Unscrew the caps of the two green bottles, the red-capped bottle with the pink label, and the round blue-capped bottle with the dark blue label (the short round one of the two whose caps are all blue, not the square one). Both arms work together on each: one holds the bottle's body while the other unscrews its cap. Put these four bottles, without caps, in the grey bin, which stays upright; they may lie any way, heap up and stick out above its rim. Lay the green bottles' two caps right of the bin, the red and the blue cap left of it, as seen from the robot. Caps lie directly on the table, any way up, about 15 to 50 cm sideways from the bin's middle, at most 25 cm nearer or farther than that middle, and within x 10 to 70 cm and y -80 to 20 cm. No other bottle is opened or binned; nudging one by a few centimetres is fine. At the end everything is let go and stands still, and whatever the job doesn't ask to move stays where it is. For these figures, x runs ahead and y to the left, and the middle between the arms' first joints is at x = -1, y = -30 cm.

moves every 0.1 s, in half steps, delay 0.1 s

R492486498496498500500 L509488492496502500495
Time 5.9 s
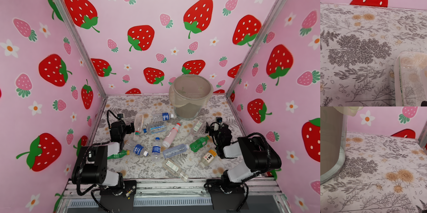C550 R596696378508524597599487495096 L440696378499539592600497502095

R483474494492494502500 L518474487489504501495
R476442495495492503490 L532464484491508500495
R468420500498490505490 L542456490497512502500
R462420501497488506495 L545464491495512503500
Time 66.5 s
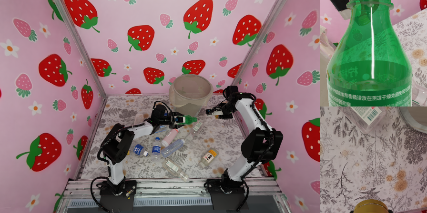C550 R598679378493597524493475597029 L542673366597521515501556417057

R535586533492504491490
R534584536495504491490
R534584536495504491490
R524560523497502495490
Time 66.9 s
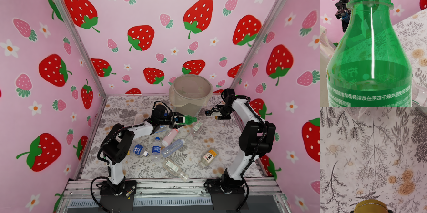C550 R603691384498598521495479598029 L542673366597521515501556417057

R521562520497502495490
R519570517
R517582513494502497490
R515588506492500498490
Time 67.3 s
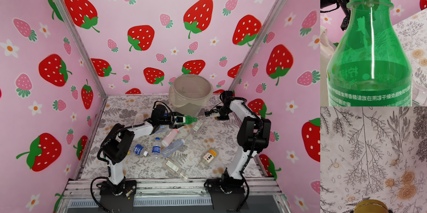C550 R606700389500598522496478597029 L542673366597521515501556417057

R510574501492500498490
R508546498
R505538497
R504538491
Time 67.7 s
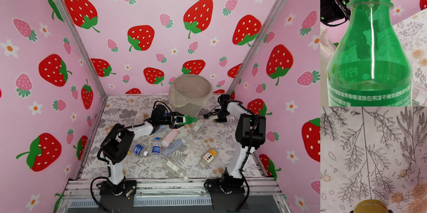C550 R607709390501598520497480598029 L542673366597521515501556417057

R503544485493500499490
R502544483491500500490
R503540485491500500490
R504536486491500500490
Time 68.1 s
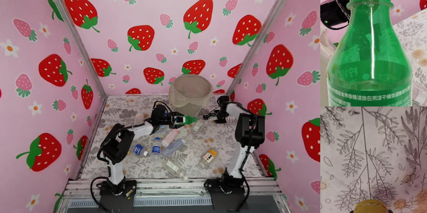C550 R607713390501598521497479598029 L542673366597521515501556417057

R503536485491500500490
R502538483491500500490
R501532481491500500490
R501528481491500500523
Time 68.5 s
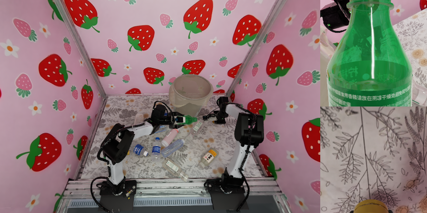C550 R608716391501598520497480598029 L542673366597521515501556417057

R502522483491500500523
R501520481491500500518
R501520481491500500500
R501520481491500500500
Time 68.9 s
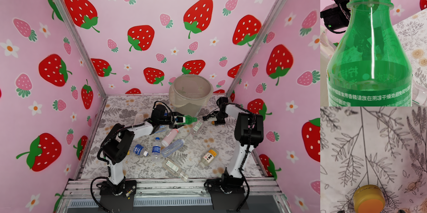C550 R608717391501598520497480598052 L542673366597521515501556417057

R502518483491500500500
R501512486494500501500
R501504490
R499500494
